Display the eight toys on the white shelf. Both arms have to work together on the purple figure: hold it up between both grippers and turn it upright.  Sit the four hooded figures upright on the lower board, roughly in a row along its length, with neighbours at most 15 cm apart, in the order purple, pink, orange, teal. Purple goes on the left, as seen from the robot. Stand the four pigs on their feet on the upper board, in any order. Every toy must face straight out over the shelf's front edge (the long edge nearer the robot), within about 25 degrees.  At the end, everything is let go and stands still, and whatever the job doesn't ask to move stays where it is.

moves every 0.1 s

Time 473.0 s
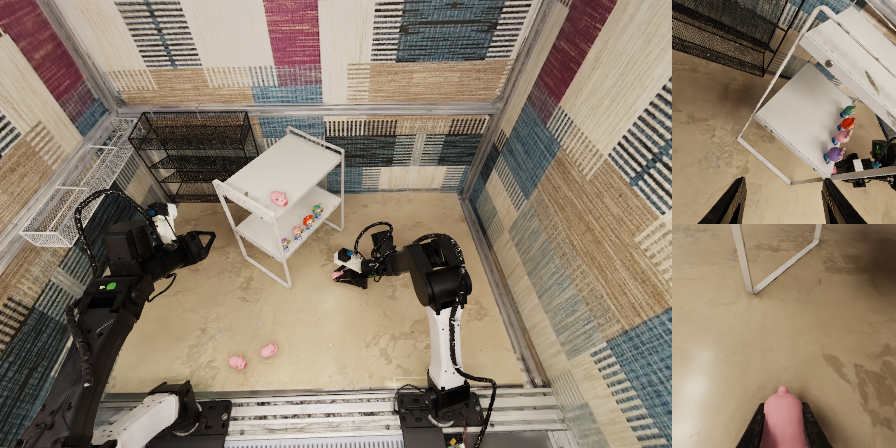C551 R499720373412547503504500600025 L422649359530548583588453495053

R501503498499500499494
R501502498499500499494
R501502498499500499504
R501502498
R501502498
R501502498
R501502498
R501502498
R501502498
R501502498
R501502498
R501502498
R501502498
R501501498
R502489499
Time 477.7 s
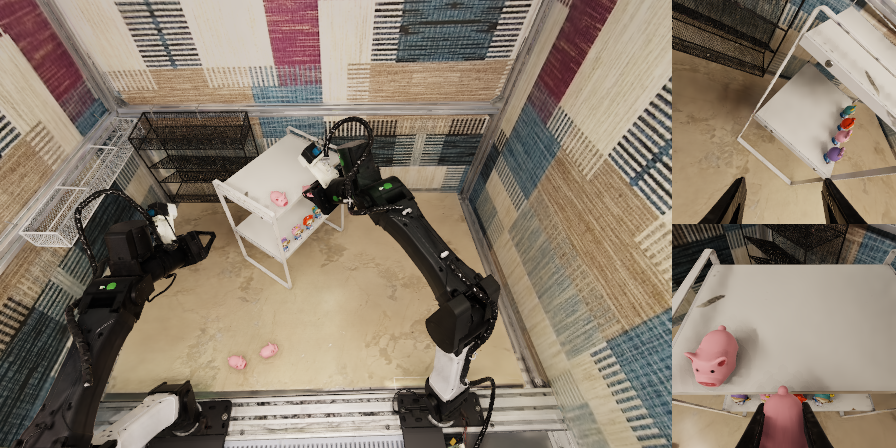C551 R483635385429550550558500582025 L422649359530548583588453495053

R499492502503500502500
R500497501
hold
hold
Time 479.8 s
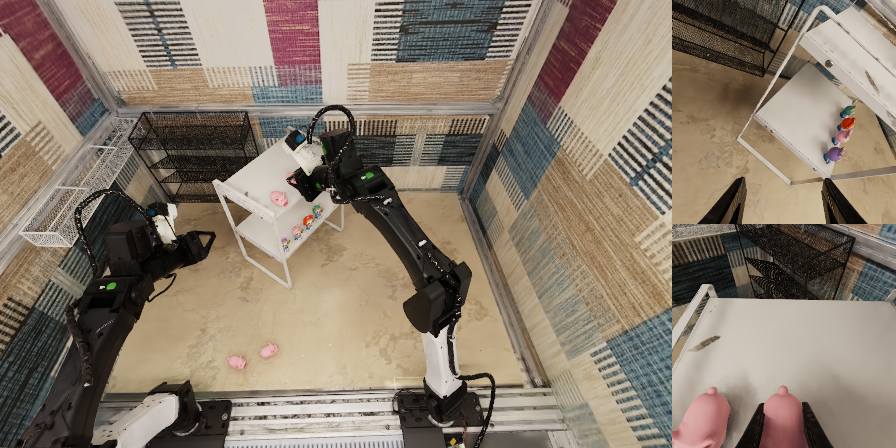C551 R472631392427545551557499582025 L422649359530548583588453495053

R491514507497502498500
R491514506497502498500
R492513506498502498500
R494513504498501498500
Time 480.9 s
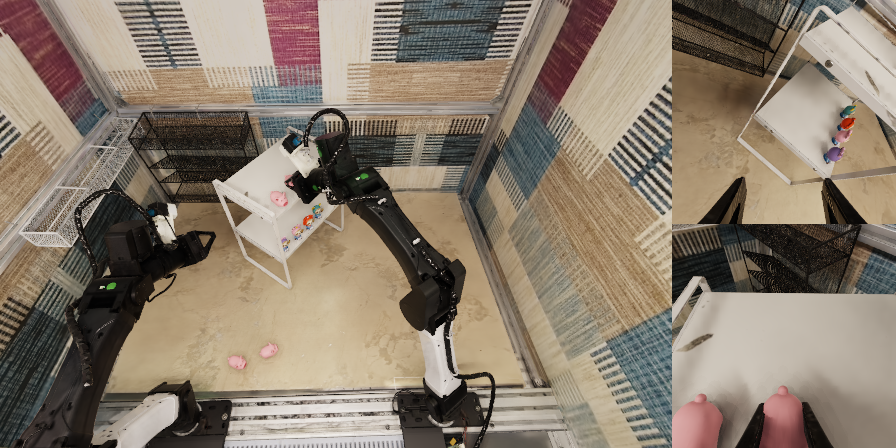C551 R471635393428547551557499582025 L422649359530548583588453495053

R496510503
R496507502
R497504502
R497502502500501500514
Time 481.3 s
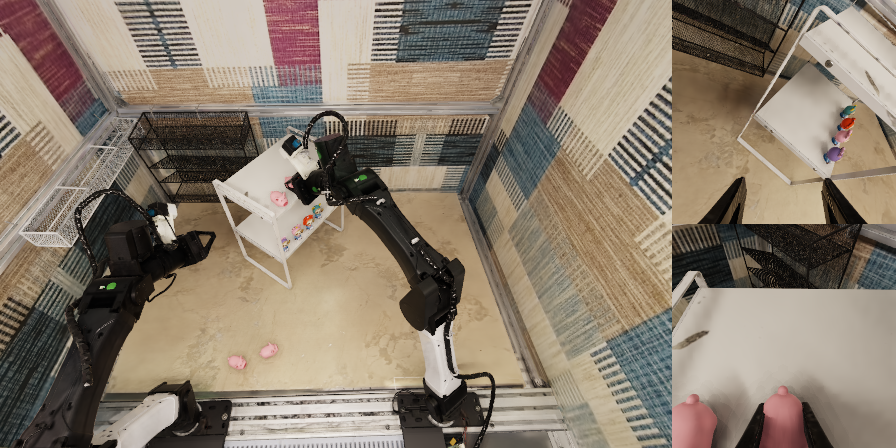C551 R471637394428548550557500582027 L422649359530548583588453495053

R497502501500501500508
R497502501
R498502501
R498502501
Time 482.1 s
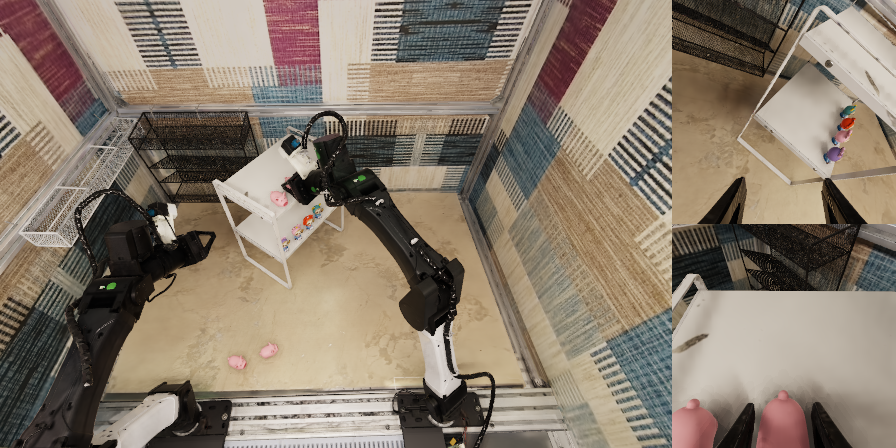C551 R470636394428547551558499581046 L422649359530548583588453495053

R499503500500500500510
R499502500
hold
R500498500
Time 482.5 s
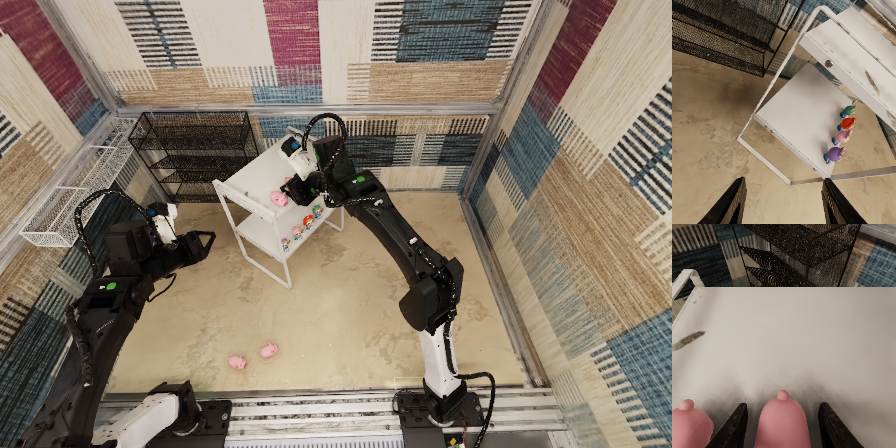C551 R470638394429548551558500581051 L422649359530548583588453495053

R500497500
R500497500
R500497500
R500497499
R500497499
R501497500
R501498500
R500498500
R500498499
R501498500
R501498500
R501498499
R501498499
R508490494
R516483488
R529472479
R539464470
R536478460498495498500
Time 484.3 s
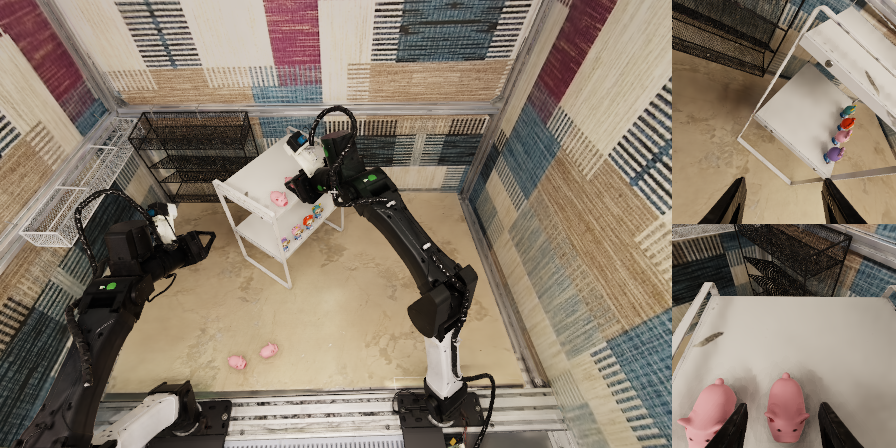C551 R476628389428545553558498581051 L422649359530548583588453495053

R528499456496490495500
R515519462493489494500
R503536468492487493500
R495545471492485493500
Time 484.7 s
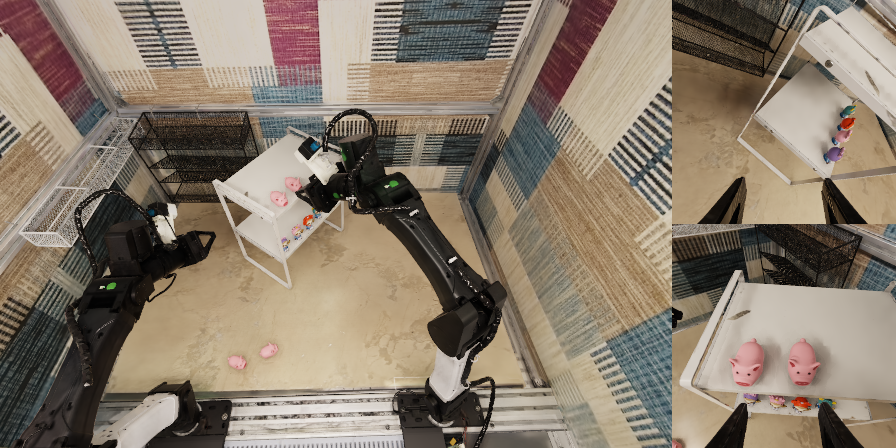C551 R482630379425548546551498586051 L422649359530548583588453495053

R492548468493483494500
R492531473496486497500
R490523471499485499500
R489519471501484501500
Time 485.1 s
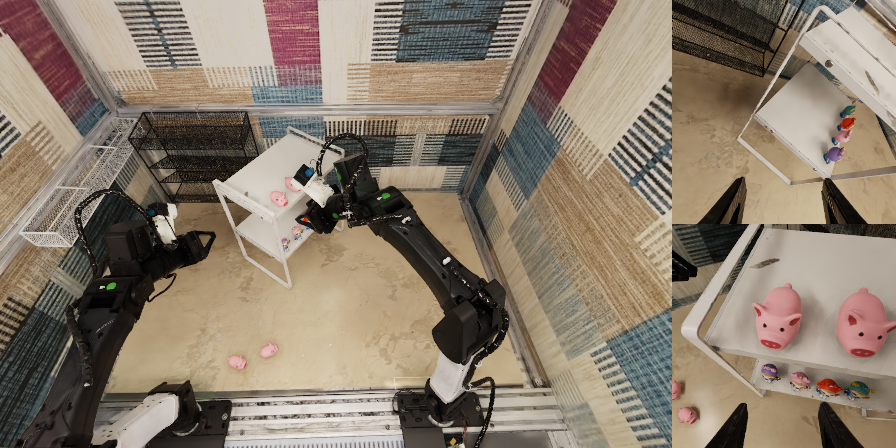C551 R480643372424555533540501592051 L422649359530548583588453495053

R489525467500483501500
R490521473499486501500
R490523474500485501500
R489525474500484502500
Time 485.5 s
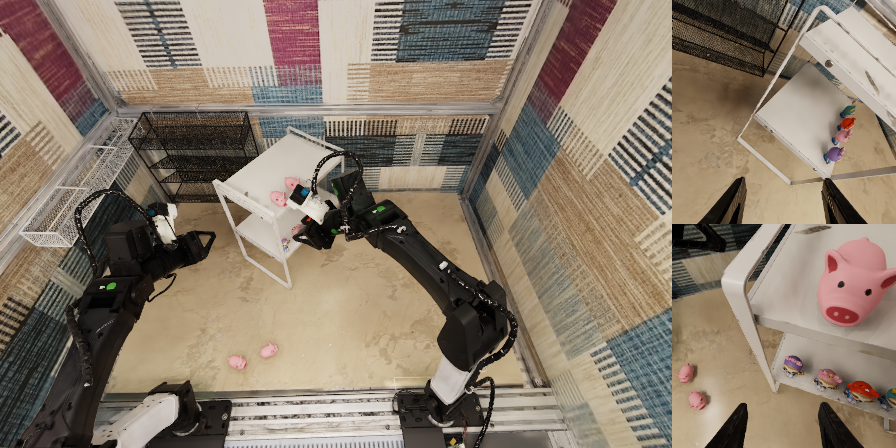C551 R477651365420556523528501596051 L422649359530548583588453495053

R489532470500483502500
R490525474500486502500
R489524475500485504500
R488523475501485505500
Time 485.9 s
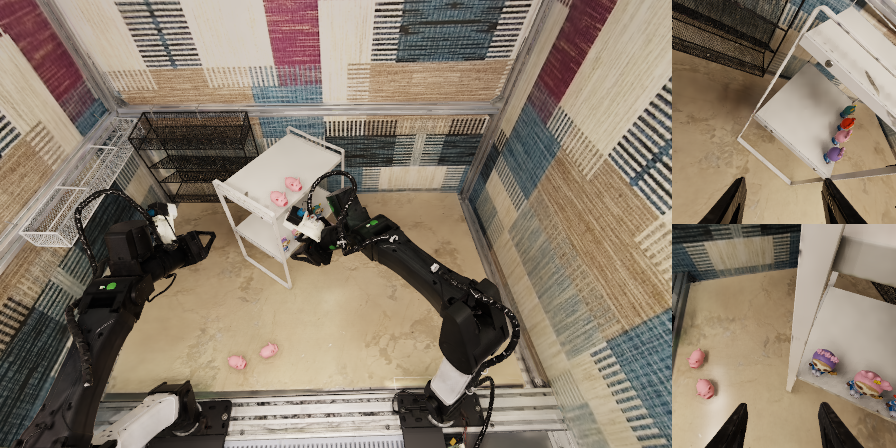C551 R474662359418556512516502599051 L422649359530548583588453495053

R487530471500483505500
R490524475500486504500
R488524475499485505500
R487527476499485505500
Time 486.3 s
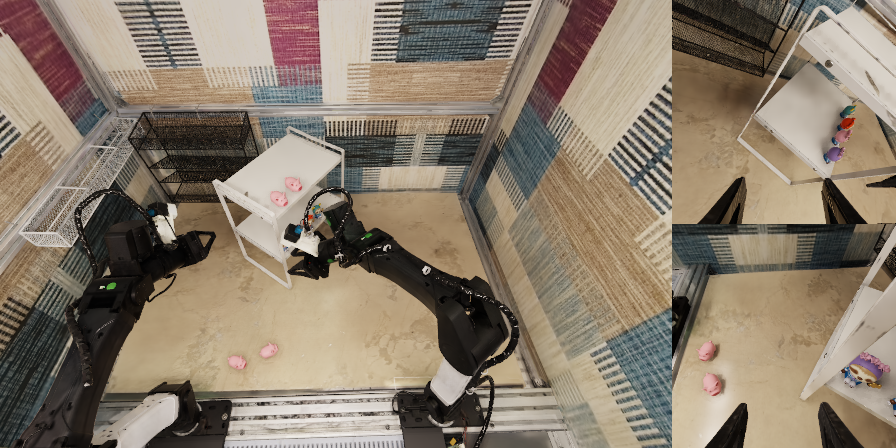C551 R471669353415552503504500600051 L422649359530548583588453495053

R485537473498484505500
R488535477496486503500
R488540477495486502500
R488541476495486502500
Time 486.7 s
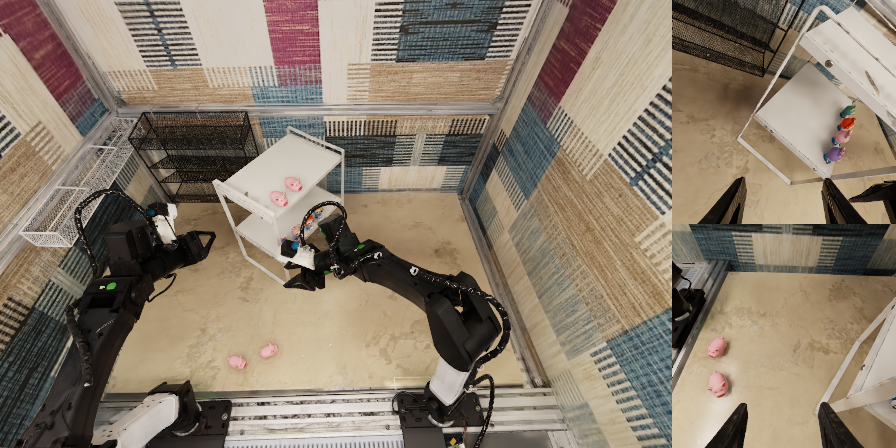C551 R467677347413549494492499600051 L422649359530548583588453495053

R488547471495485503500
R491540474495487501500
R493540474495487502500
R493538474496486503500
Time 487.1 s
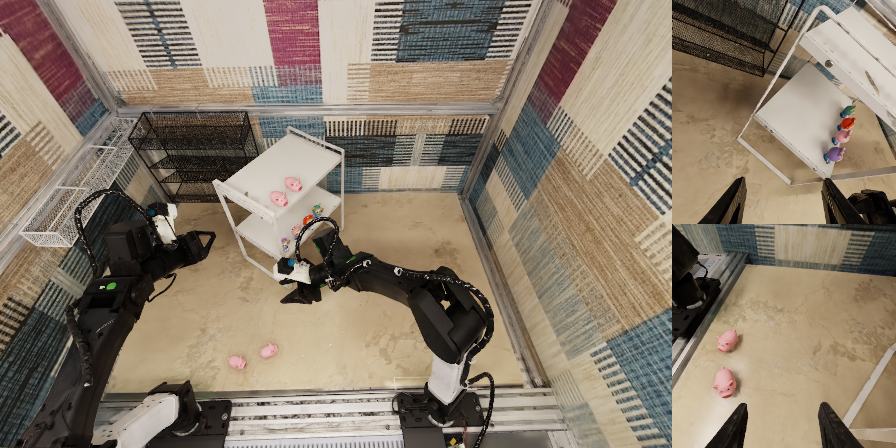C551 R464687341413547484481499598051 L422649359530548583588453495053

R494543471495485503500
R496548466494484502500
R499548464495484502500
R501540468495486503500
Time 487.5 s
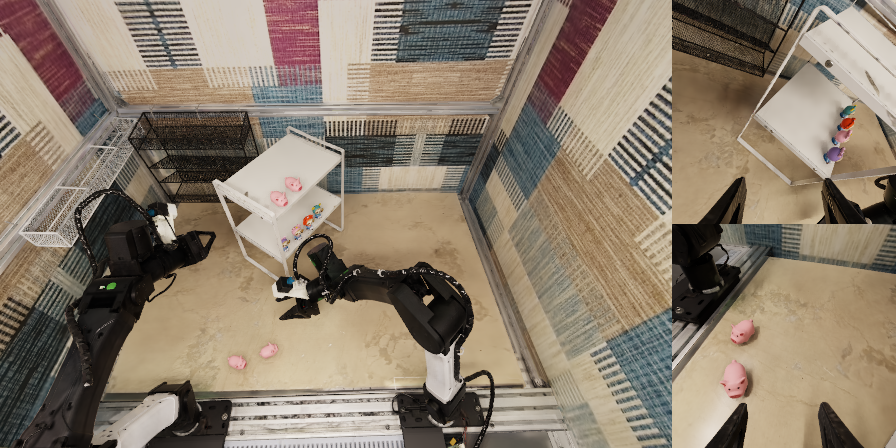C551 R462699334415544473469499595051 L422649359530548583588453495053

R501538468495487503500
R501535469495487503500
R502534469495488502500
R504528473495490501500
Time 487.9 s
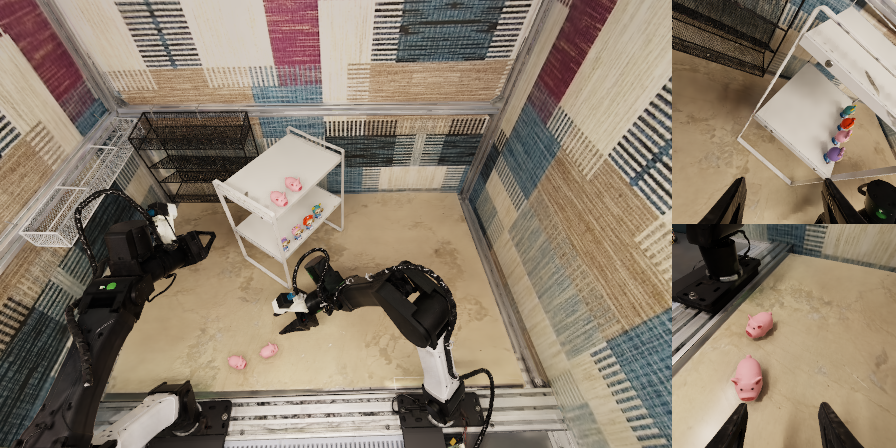C551 R460707328416541465460497592051 L422649359530548583588453495053

R503524475495492501500
R502522478494493500500
R501522478494493499500
R503523479493494498500
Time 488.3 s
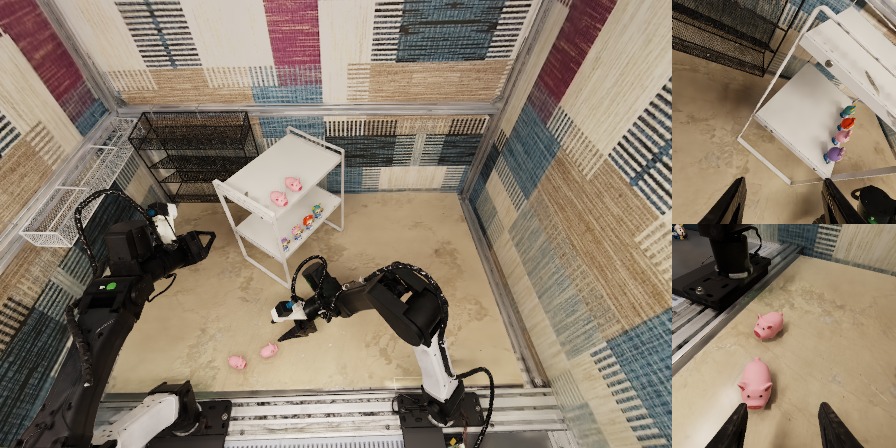C551 R459710324416539462456494590051 L422649359530548583588453495053

R504521480493495498500
R505521481493495497500
R505521481492495497500
R505521481492496496500
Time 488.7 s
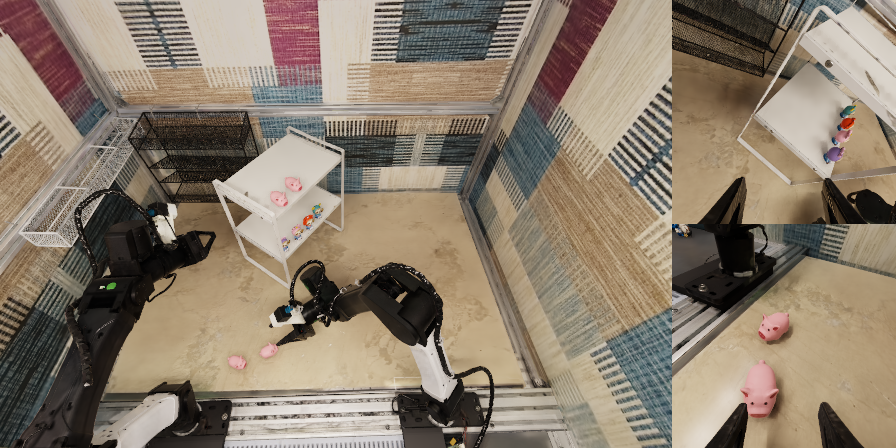C551 R457712322417538460454492589051 L422649359530548583588453495053

R506520483492496496500
R507518484492497496500
R508517487491497495500
R509516487491497495500
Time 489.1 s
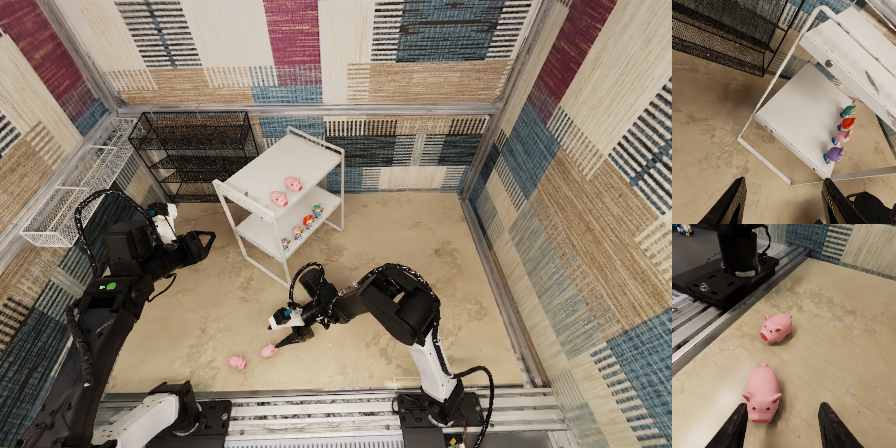C551 R457712321417538460454491588051 L422649359530548583588453495053

R509517487491497494500
R509516487491497494500
R508515488492498495500
R507510491494499496500
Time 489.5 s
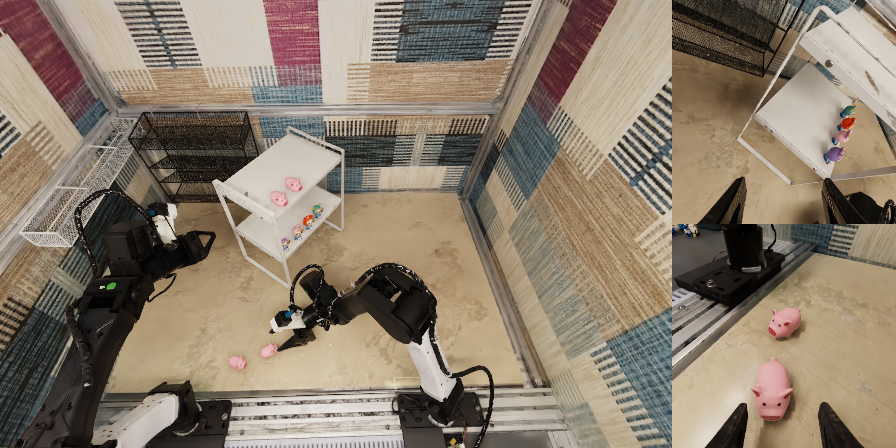C551 R458715319418538456452497588051 L422649359530548583588453495053

R505506494496499497500
R502502497
hold
hold
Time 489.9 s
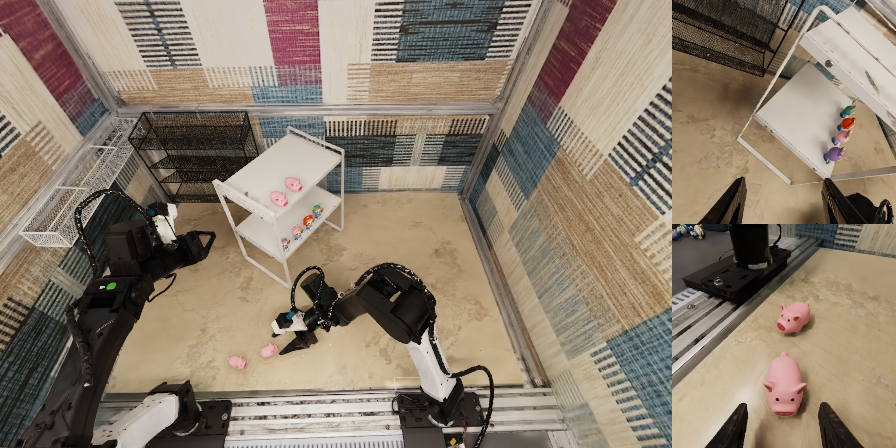C551 R459717318420538455451501587051 L422649359530548583588453495053

hold
R499499501
R499499501
R499499501
R499499501
R499499501
R499499501
R499499502
R492502498
R487505495
R485505494
R484504498
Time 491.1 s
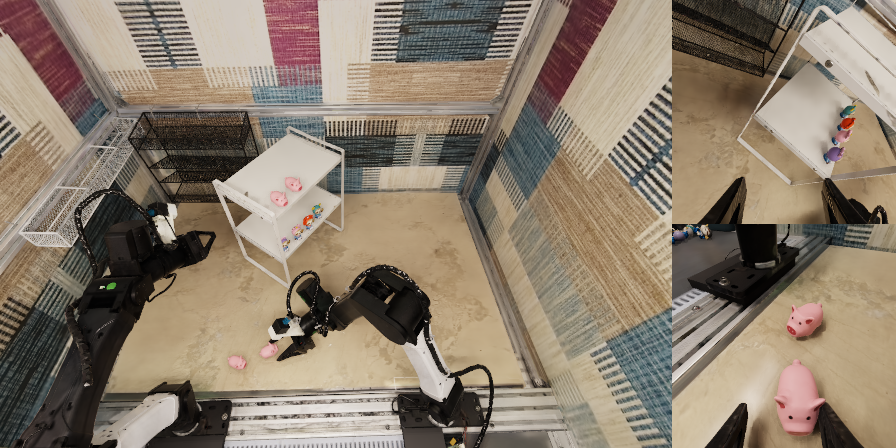C551 R457719314421538451449504586051 L422649359530548583588453495053

R485502503503503501500
R485501506503503502500
R486501505503503501500
R488501505503503501500
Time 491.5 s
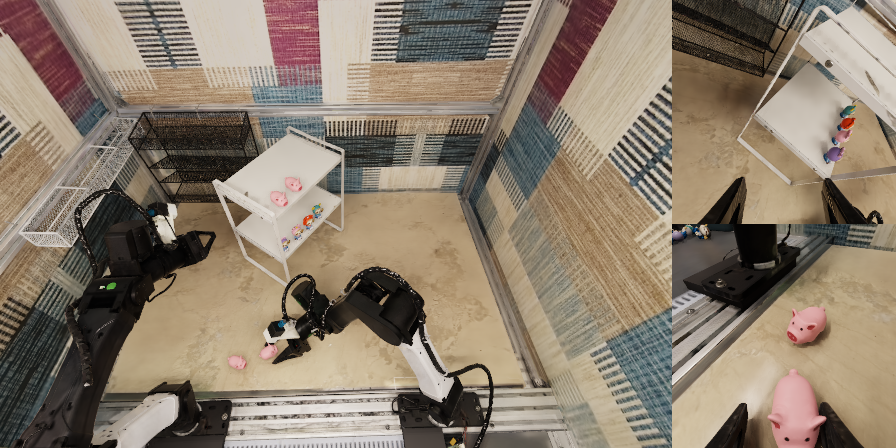C551 R455720312421538451449504586051 L422649359530548583588453495053

R488501505503503501500
R488501505503503502500
R488501505503503502500
R491500506503503502500
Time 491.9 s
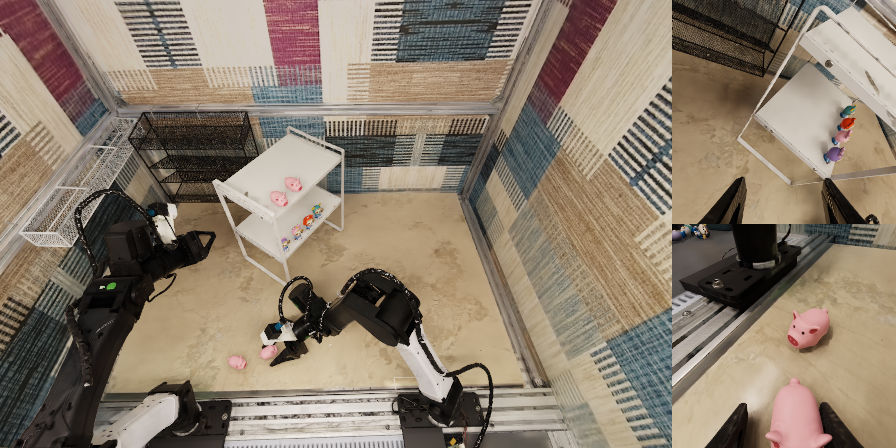C551 R453721311422538451448504586051 L422649359530548583588453495053

R492498507504503501500
R493497509504503502494
R494497509504503502494
R494498508503503501488
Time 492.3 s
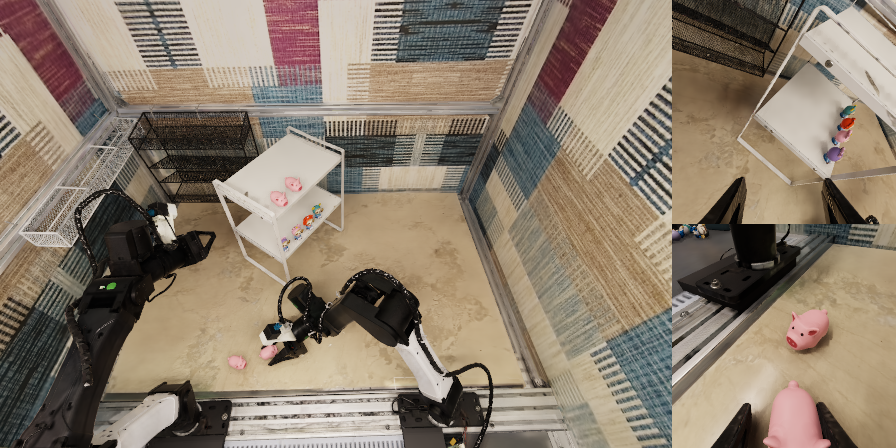C551 R452721311421538451449504586044 L422649359530548583588453495053

R495498508503503501488
R495498507503503501488
R497498505502502501488
R498499503501501501488
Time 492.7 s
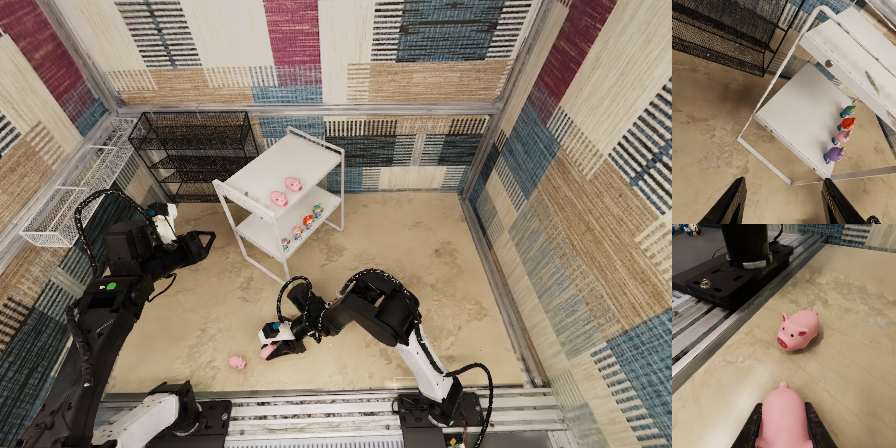C551 R451721313420539454451501587029 L422649359530548583588453495053

R499499501500500501488
R500499500500500501488
R501500500500500500488
R501501499500500500488
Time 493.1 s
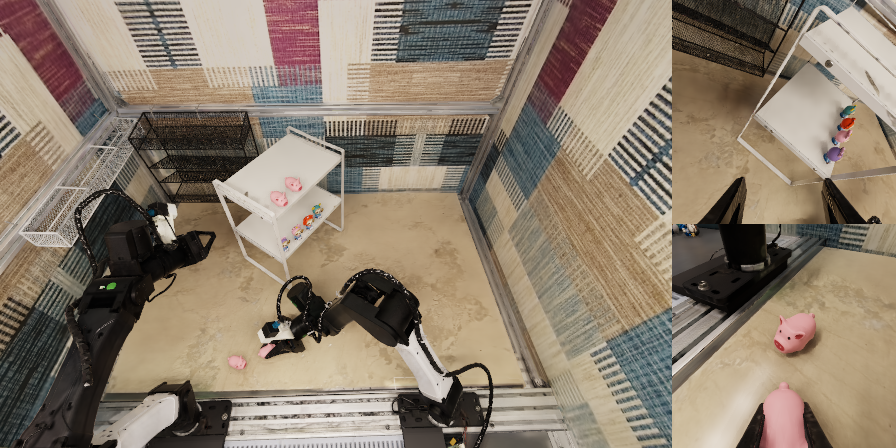C551 R451720313420538455451500587025 L422649359530548583588453495053

R501501499500500499494
R501501499500500499494
R501501499500500499494
R501501499499500499504
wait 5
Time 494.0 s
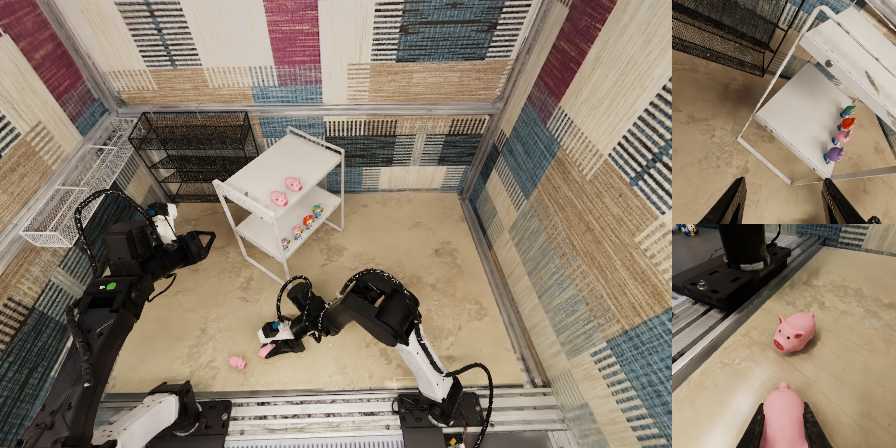C551 R451720313420538455451500587025 L422649359530548583588453495053

hold
hold
hold
hold
R502493502 L505505497499503504494
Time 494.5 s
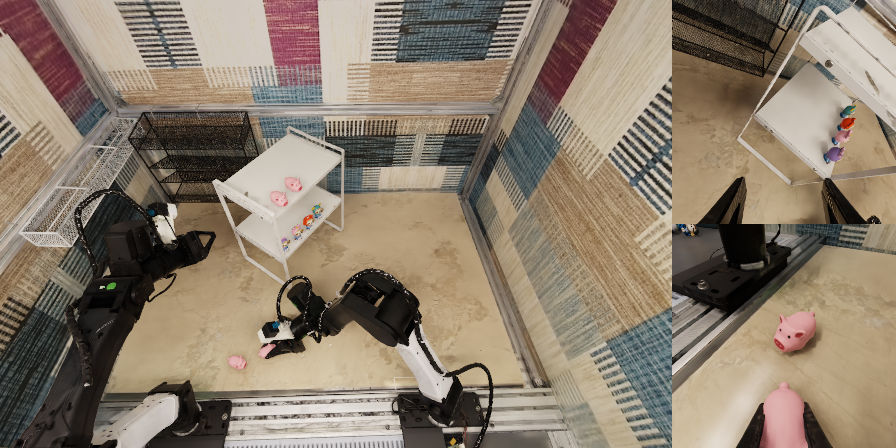C551 R451720313420539455451501587025 L422649359530548583588453495052

R503485504 L509510494498505507494
R505477509500502500500 L515518489496509512495
R507469515500504500500 L518526485494512516500
R507460524501506501500 L519533480492514519500
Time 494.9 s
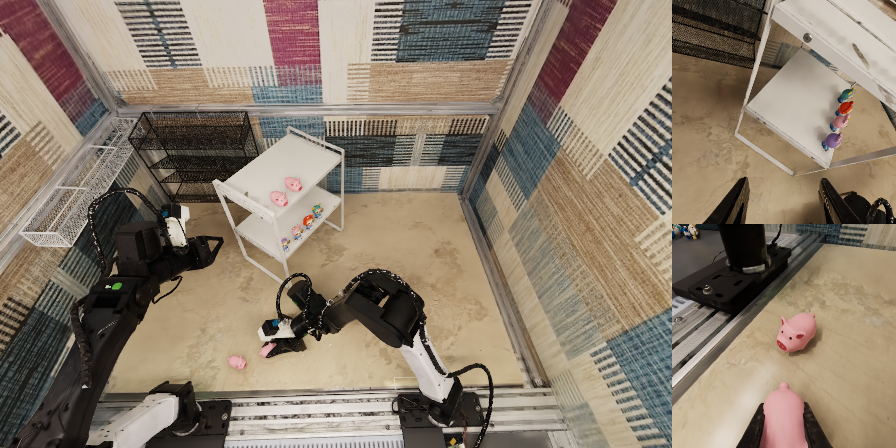C551 R452717314420540455452504588025 L428652357533552579591462487048

R509458532502508501500 L518537478492515521500
R510459537501510500500 L516538476491515522500
R509460539501512500500 L514537476492516523500
R506470528501509500500 L506528482494511518500
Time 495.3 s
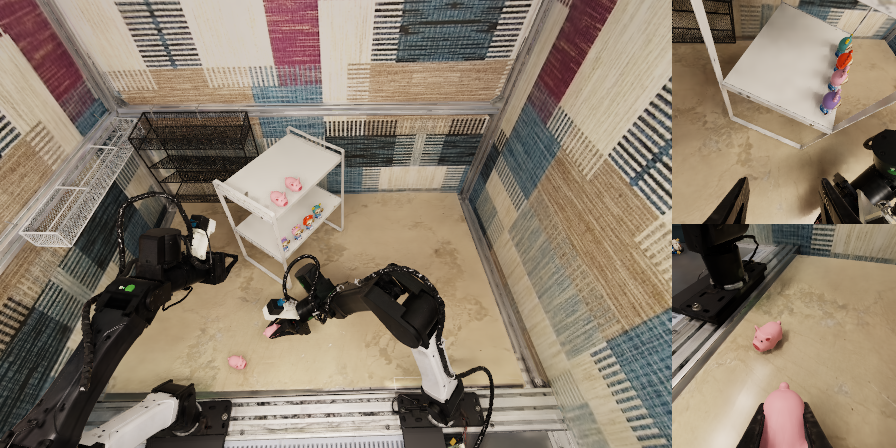C551 R455708324416540463461505592024 L435660351536563569593478472048

R507469528501509500500 L504529482493511518500
R509467531501510499500 L505531480493512519500
R507469526502509500500 L505527482493510515500
R508463530503510501500 L505531481492511516500
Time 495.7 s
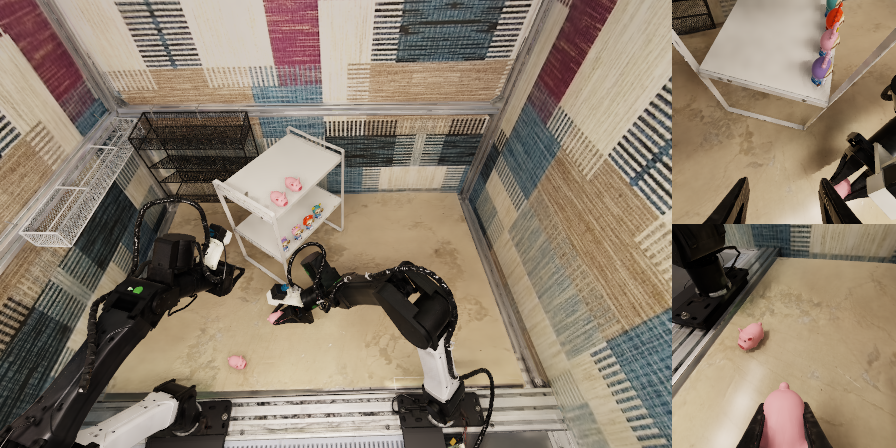C551 R458702331415542469469507595024 L438665347535570563592489461048

R511462532502511501500 L504533480492512518500
R509468526502509500500 L503529483493510515500
R511464528502510501500 L502531480492512517500
R513462529503511500500 L501531479492512518500
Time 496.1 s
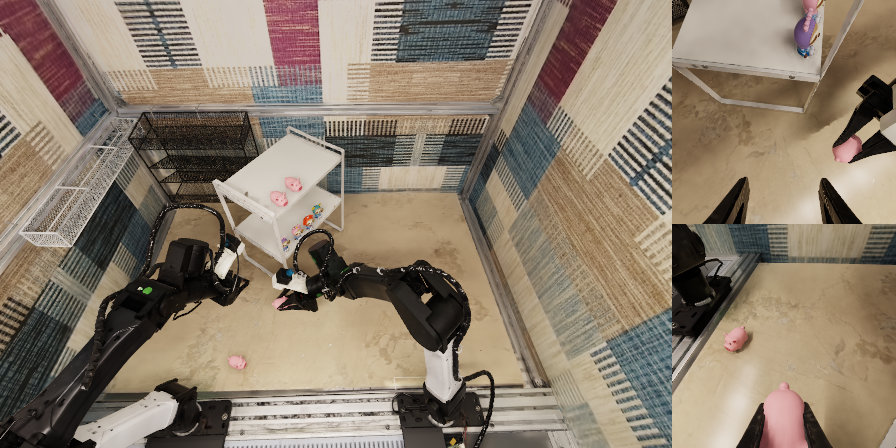C551 R461696339413543477479509597024 L441671342532576556587499451048

R511467524503509501500 L500527482493510515500
R512462526503510501500 L500530480492512517500
R515460529503511501500 L498531479492513519500
R513466523503509501500 L497527482493510516500
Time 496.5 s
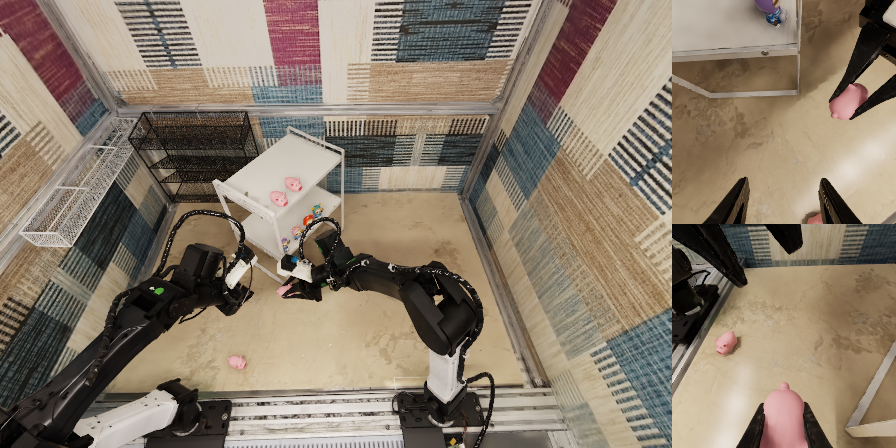C551 R465689345412545485488509599024 L443677338529583549579508439048

R515461526504510501500 L497529479492512517500
R517460526503511501500 L495530478492513518500
R514465522503509501500 L495526481493511516500
R516461524504510502500 L494528478492512517500
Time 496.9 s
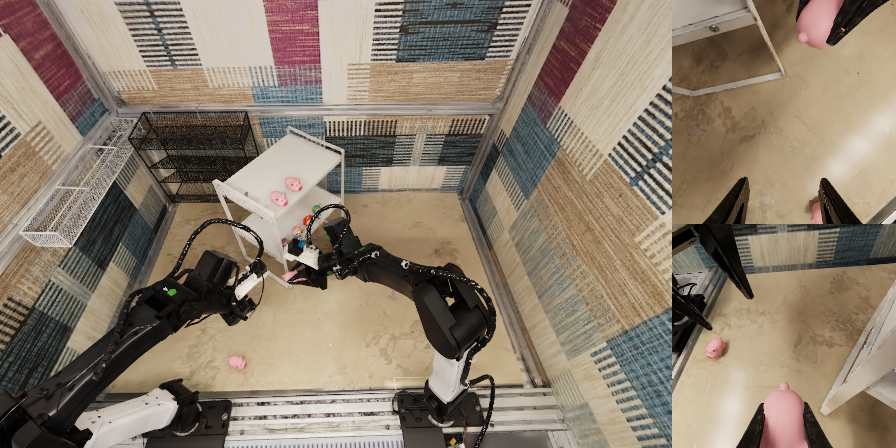C551 R469683352411545492496510599024 L445682334524588542569514429048

R518459526504511501500 L493528478492513519500
R515465521504509501500 L493524480493511516500
R517460524505511502500 L491526479492512518500
R519459525504512501500 L489527477493514519500
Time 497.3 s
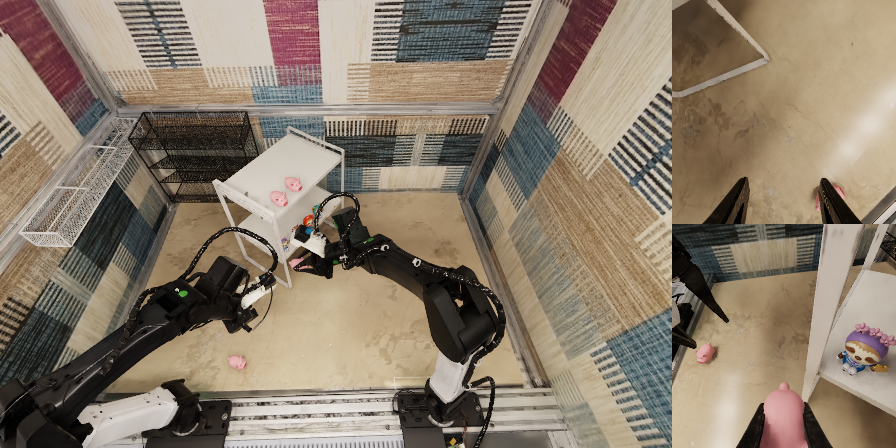C551 R474676358411546500506510599024 L446687330518592536558519421048

R516464520504510501500 L490523480493512517500
R518459524505511502500 L489525478492513518500
R520458525505512502500 L488524478492514519500
R516463520505509502500 L489521479493511517500
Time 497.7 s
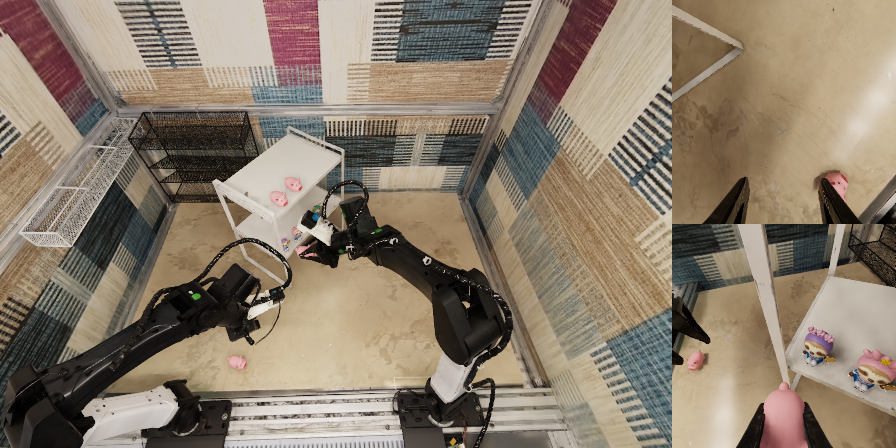C551 R478670364412547509516510598024 L446692326512595530543522413048

R518459524506511502500 L488522477493513518500
R520456524506512502500 L486522476493514519500
R516461520506510502500 L486520479493512517500
R518457523506512502500 L484520478492513519500
